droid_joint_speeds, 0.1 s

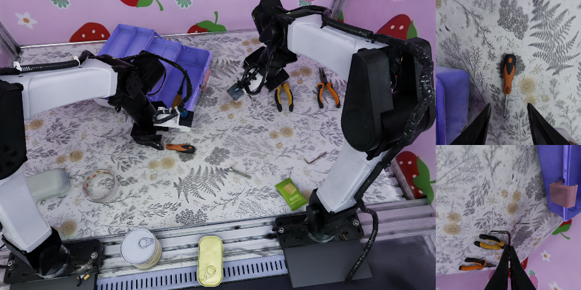R joints 13 97 75 -49 -3 -111, 372 -214 131, 31 11 -94, 78 54 32, 4. L joints -36 109 77 -51 14 66, 274 53 63, -7 -25 -96, -97 22 1, 55. Camera -132 -45 697, 50 -6 -86, -12 -99 0

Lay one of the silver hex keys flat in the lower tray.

[0.37, 0.62, 0.82, 0.07, 0.02, 0.24, 1.00, -0.02, 0.11, -0.14, 0.29, -0.03, -0.05, 0.39]
